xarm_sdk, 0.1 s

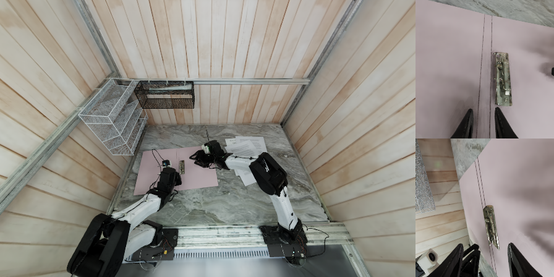R 387 140 60, 21 85 -48, -12 -46 -88, 53. L 301 249 45, 75 -1 -66, 15 -97 18, 26. Camera -50 62 802, 63 -1 -77, -2 -100 0
right.set_servo_cartesian([387.2, 140.5, 60.1, -118.4, 0.3, -13.8])
right.set_gripper_position(483)
left.set_servo_cartesian([301.1, 249.4, 45.1, 164.4, -46.7, 20.4])
left.set_gripper_position(237)

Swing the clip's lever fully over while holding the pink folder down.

right.set_servo_cartesian([386.8, 140.6, 33.4, -120.3, 0.0, -14.3])
right.set_gripper_position(474)
left.set_servo_cartesian([313.5, 246.0, 49.2, 171.1, -50.4, 16.0])
left.set_gripper_position(226)
